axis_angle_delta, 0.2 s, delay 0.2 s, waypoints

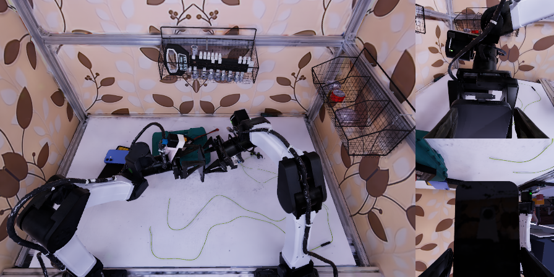R 333 -40 198, -21 87 -45, -97 -24 0, 71. L 322 -19 249, 27 -96 0, -96 -27 3, 62. Camera -145 -45 895, 64 -1 -77, -1 -100 1

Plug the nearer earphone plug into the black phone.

right position: 0.0 0.2 -1.2; rotation: -0.86 -0.12 0.49 2.4; gripper: 5.0
left position: 0.2 0.1 0.7; rotation: -0.75 -0.65 0.09 0.5; gripper: 9.3
